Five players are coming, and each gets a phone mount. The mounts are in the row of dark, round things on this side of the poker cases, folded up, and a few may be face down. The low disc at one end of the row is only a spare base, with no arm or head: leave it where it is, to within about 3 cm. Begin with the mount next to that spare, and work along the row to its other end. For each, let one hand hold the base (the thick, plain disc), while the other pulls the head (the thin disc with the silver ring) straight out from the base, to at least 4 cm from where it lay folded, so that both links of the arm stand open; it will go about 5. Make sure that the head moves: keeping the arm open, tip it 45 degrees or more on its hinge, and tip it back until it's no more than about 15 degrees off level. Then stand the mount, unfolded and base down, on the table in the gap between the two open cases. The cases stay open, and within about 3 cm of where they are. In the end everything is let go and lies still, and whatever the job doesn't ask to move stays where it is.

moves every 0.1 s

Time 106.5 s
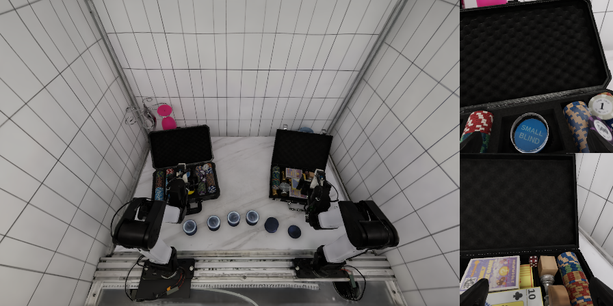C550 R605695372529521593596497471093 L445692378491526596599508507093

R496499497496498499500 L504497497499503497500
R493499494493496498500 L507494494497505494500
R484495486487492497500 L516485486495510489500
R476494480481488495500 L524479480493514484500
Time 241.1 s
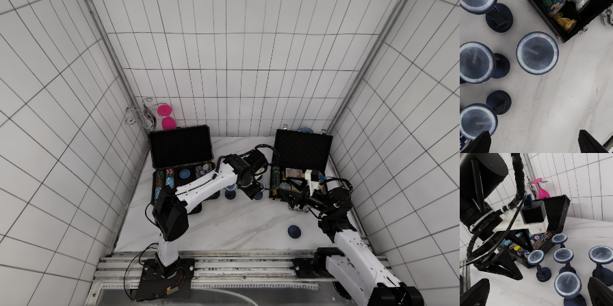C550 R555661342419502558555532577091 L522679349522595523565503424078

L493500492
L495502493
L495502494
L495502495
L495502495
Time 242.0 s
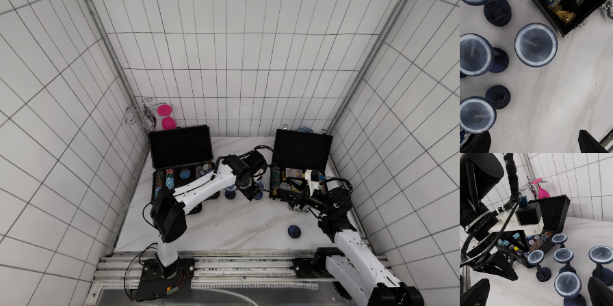C550 R555661342419502558555532577091 L521679347521595522565503424078

hold
hold
hold
hold
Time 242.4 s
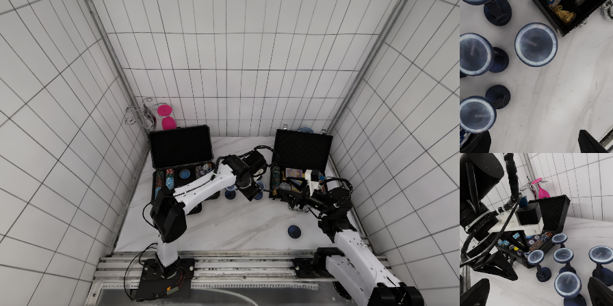C550 R555661342419502558555532577091 L521679347521595522565503424078

hold
hold
hold
hold
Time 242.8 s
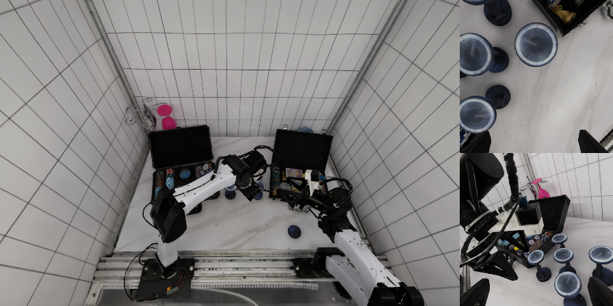C550 R555661342419502558555532577091 L521679347521595522565503424078

hold
hold
hold
hold
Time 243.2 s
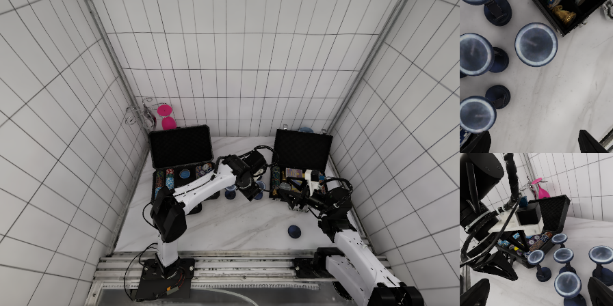C550 R555661342419502558555532577091 L521679347521595522565503424078

done
